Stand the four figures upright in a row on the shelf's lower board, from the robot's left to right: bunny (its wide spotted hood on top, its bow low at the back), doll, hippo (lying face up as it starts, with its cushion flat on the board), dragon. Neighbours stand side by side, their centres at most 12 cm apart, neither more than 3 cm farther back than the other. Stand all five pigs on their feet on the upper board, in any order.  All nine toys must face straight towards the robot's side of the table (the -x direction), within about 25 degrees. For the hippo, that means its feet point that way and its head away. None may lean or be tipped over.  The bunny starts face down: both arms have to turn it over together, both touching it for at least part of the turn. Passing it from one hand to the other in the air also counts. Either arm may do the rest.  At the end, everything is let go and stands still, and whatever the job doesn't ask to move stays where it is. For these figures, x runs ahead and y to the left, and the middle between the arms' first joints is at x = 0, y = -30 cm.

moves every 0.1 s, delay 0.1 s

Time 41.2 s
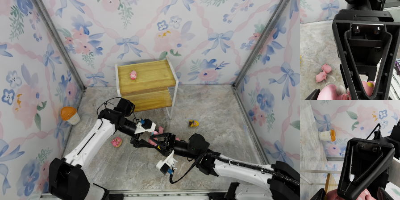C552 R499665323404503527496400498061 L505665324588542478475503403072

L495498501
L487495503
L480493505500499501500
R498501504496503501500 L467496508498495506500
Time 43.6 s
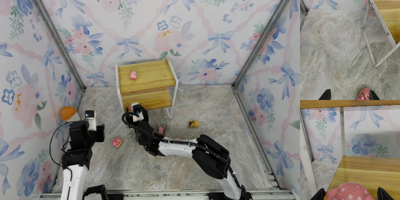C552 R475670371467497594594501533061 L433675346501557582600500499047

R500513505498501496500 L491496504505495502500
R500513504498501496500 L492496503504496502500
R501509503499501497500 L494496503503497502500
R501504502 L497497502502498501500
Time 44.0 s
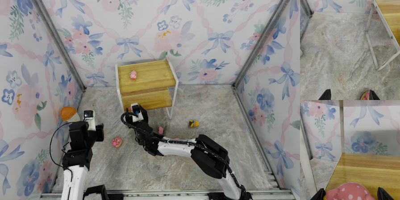C552 R475673372468500595595499532061 L432675347497554584600501503047

hold
R501498501
R500498501
R500498500
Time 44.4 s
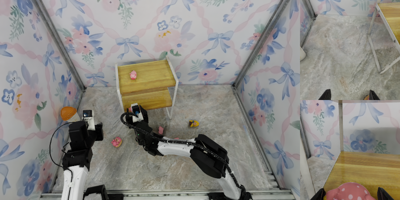C552 R475674372468500595595498532061 L431674348495553585600502504047

L502501499
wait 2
R499500503
R498501507
R495504516
R493506524
R492509527
R491511525499498498500
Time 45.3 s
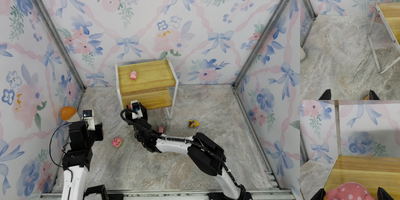C552 R474673378471499596596500529061 L431674348495552585600502504047

R490510519499497498500
R490509514499496498500
R491508509499496498500
R493509505499497499500
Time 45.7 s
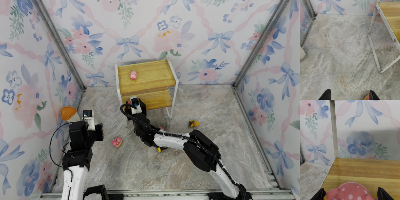C552 R473675385471499596596499529061 L431674347495553585600502504047

R494509502499497499500
R495510500
R496508500
R497507500
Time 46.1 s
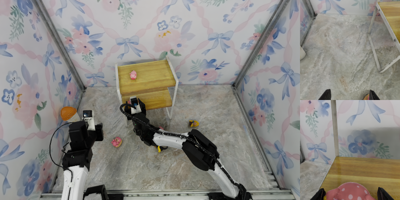C552 R472677386470499595595499530061 L431674347495553585600502504047

R497507500
R497507500
R497507499
R497507499
R497507499
R498507499
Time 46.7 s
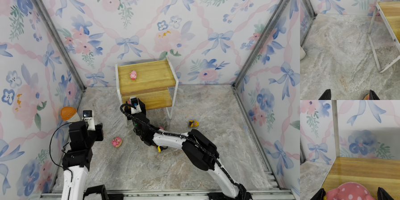C552 R472677386469499595595499531061 L431674347495553585600502504047

R498507499
R499507499
R500507500
R500507500
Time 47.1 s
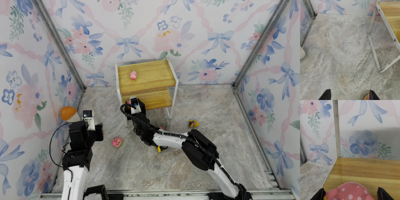C552 R471677386468498595595500532061 L431674347495553585600502504047

R500506500
R500506499
R500506499
R500506500
R500506500
R500504500
R500501500
R500501500499500498514
R500501500499500498508
hold
R501492499
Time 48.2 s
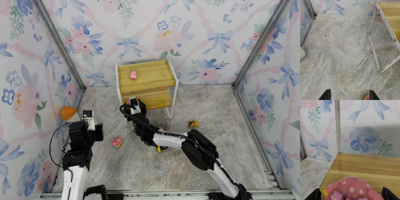C552 R471680386468501595595498532072 L431674347495553585600502504047

R502487496502501503500
R502485492502501503500
R506485484502501503500
R510485476501501503500
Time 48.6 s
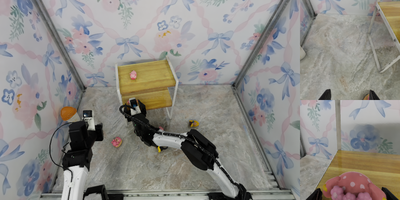C552 R471681386467502595594497533070 L431674347495553585600502504047

R517491466496500502500
R523493461491499503500
R536504462480499503495
R545514466472500502495
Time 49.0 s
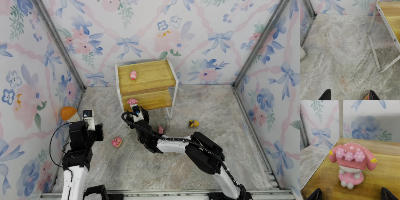C552 R476686375465510593593496535069 L431674347495553585600502504047

R551526468464503502493
R551532466460505502493
R554535465457510501493
R558537463455513500493
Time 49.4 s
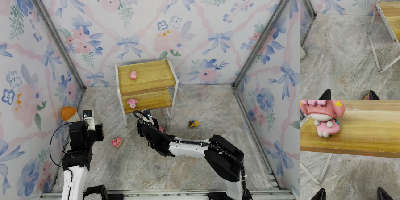C552 R490696364467542585594506534059 L431674347495553585600502504047

R557533462456517500493
R556529463458520500493
R545519474466520500493
R532508486475518502500
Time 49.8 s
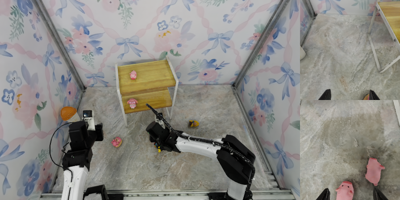C552 R507710354481576562598513513049 L431674347495553585600502504047

R518499498486514503500
R510500504492509502500
R504499504497505501500
R500496504
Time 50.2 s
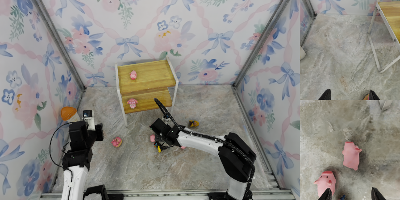C552 R514714352489586550599515497047 L431674347495553585600502504047

R498491504
R497488505
R497488505
R497488505
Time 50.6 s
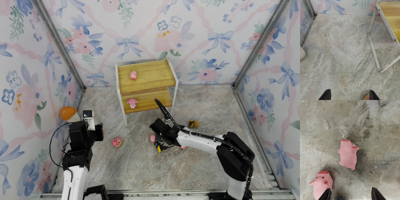C552 R514715351489587548599514496047 L431674347495553585600502504047

R498489505
R499491504
R500494502
R501495502
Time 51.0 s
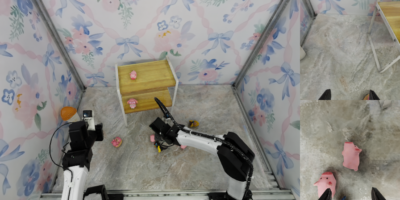C552 R513714352489586549599515496047 L431674347495553585600502504047

R501495502
R500495502
R500495501
R500496501
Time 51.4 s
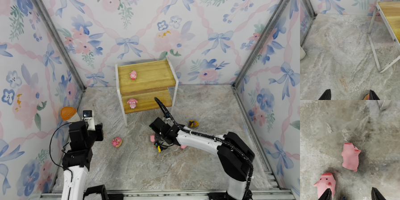C552 R514713352489586550599515496047 L431674347495553585600502504047

R500497500
R500497500
R500497500
R500497500
hold
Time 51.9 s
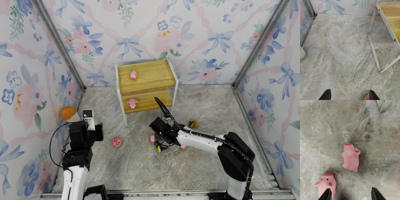C552 R514713353489586550599515495047 L431674347495553585600502504047

hold
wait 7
R496506505501499500500
R493510511502497502500
R493520516501498501500
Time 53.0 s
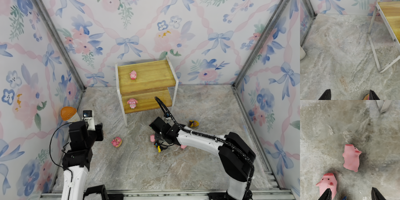C552 R513712353488585551599516496047 L431674347495553585600502504047

R495530518
R497539515498498498500
R496539511497498497500
R495532508497498498500
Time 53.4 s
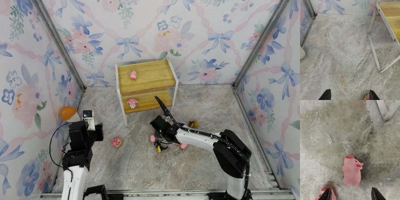C552 R513717358488584553598517495047 L431674347495553585600502504047

R495526506498498499500
R494519505498497500500
R494515504
R495515503
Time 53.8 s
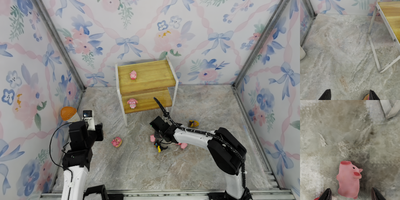C552 R513721360489585552599515495047 L431674347495553585600502504047

R495516502
R496516501498498499500
R496515500
R496514500498498499495
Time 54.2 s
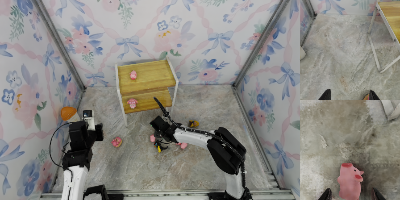C552 R513722360489585552599516495047 L431674347495553585600502504047

R496513500498498499495
R496514500498498499493
R497512500498498499493
R497506500499499500493
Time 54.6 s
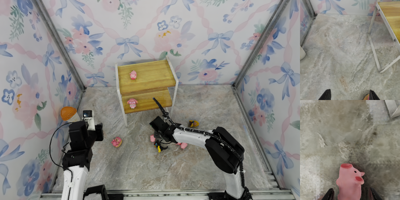C552 R513724360489585551599515496039 L431674347495553585600502504047

R498500501500499501493
R498498501500500501493
R499499501500500501493
R500499500500500500493
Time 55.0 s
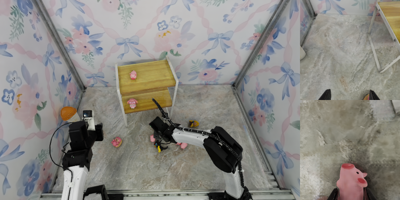C552 R512725360488586550599515497029 L431674347495553585600502504047

R501500500500500500493
R502500500500500500493
R502500500500500500493
R501500499500500500493
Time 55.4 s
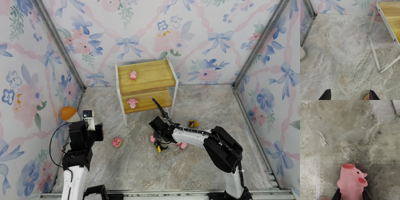C552 R512725361488586550599515497021 L431674347495553585600502504047

R501500499500500500495
R501500499500500499495
R501497498500500499506 L507497497499503499500
R501495499 L514495494497505498500
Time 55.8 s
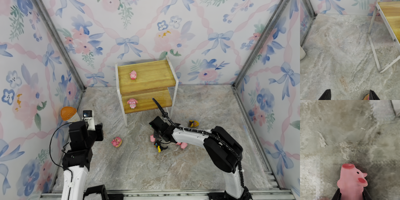C552 R512725361488586550599515497021 L431674347495553585600502504047

R500484497500498500500 L529488484492511496500
R498473495501496501500 L544482476488517495500
R491457488504484503500 L556479464482521494500
R483443482508472507500 L563484453476523494500
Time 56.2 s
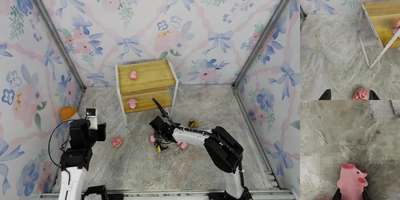C552 R512724360488586550599515499021 L439667345506556583600500493047

R474436473517456510500 L563491445470522496500
R468438466525444511500 L559498440466520498500
R462441462534438511500 L552499441466518503500
R456438461542436512500 L546500444468515507500
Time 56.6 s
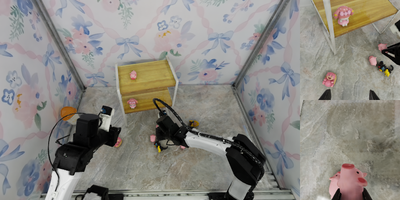C552 R509708352461577551590520538021 L462655332531568566593492465047

R456431462551438513500 L540501455474513509500
R457425460557440515500 L535502464480511509500
R461423459562445516500 L521508476485506509500
R466424457565450517500 L512510484490504507500
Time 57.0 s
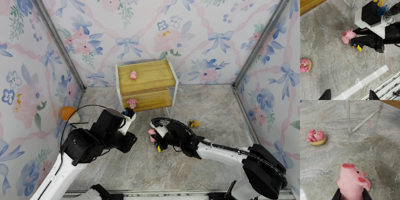C552 R500695342427552544551500586021 L480652320539582542584487448047

R471429455566456517500 L502511491493500506500
R476433454566461518500 L497509495495499505500
R481442458559468517500 L496507496497499504500
R485452462551474515500 L496506497497499504500
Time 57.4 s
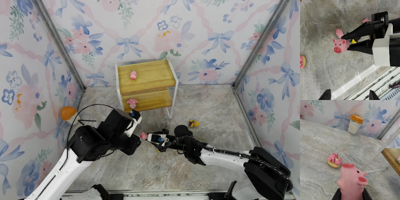C552 R492680332406521528515452587021 L483653318538585537583487446047

R489469470536481511500 L497506497497499503500
R492486477524487507500 L497506497497499503500
R495497484513492503500 L497505498498499503500
R497501488507495502500 L498504499
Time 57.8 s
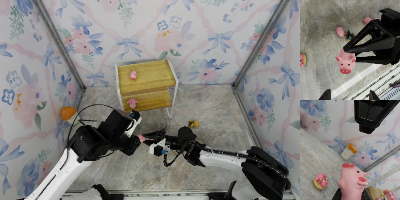C552 R488670327401503515508426566021 L482654317536586537584487447047

R498500491503496501500 L499502499
R499501492501497501500
R499503493
R499503493
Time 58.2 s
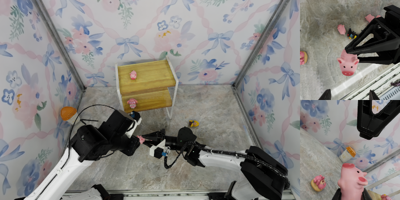C552 R488670326401502514507423563021 L482655317534587536584488448047

R499503494
R499502496
R500501498
hold
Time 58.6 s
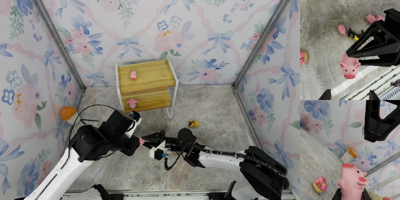C552 R488670324401501512506423563021 L482655317534587536584488448047

hold
hold
L506502507502501497500
L512504513505501494500
L513514514504501495500
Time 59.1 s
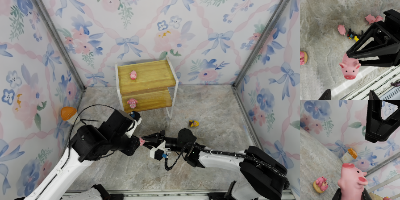C552 R488670324401501512506423563021 L482655318535586537584488448047

L511524512502501497500
L509524509
L509520508501501498500
L508513507502501497500
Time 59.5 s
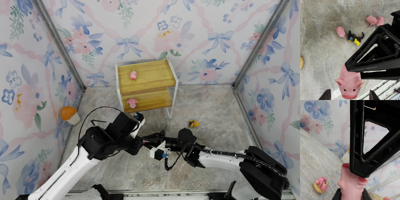C552 R488670324401501512506423564021 L485663320535586536584488447047

L506509505502501497500
L504508504
L503506502
L502503501
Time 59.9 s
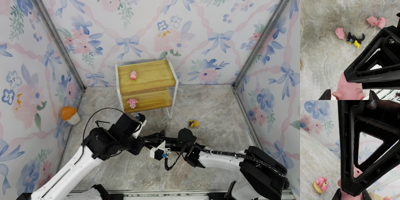C552 R488670324401501512506423564021 L486666322535586537584488447047

L501502500
L501502500500501499495
L500502499500501499495
L500501499500501499493
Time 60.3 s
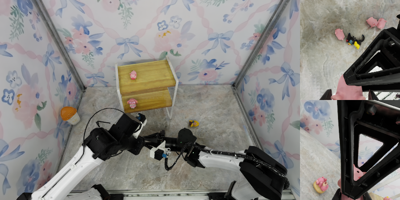C552 R488670324401501512506423564021 L487666322536586537584488447044

L500501499500501499493
L500500500500501500493
L500500501500500500493
L501500500500500500493
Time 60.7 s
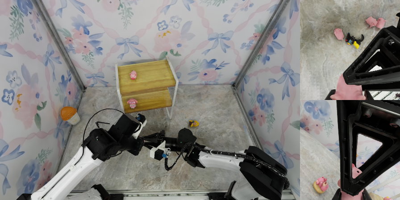C552 R488670324401501512506423564021 L486667322537585537584487447035

L501500500500500500493
L502500500500501500493
L502500500500500499493
L502499500500500499493
